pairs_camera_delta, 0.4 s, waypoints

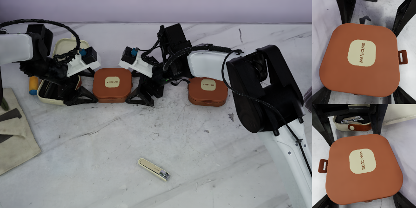R -66 -48 920, -78 30 55, 12 -79 60, 90. L -178 -49 915, 73 31 61, 16 79 -59, 91. Camera 724, -1 -59 -80

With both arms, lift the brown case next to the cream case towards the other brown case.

R: position x=-10 y=-15 z=-27 rotation rx=+1.1 ry=-2.9 rz=-0.3 grip=-6 | L: position x=+14 y=-17 z=-25 rotation rx=+0.6 ry=+2.5 rz=-0.3 grip=-7
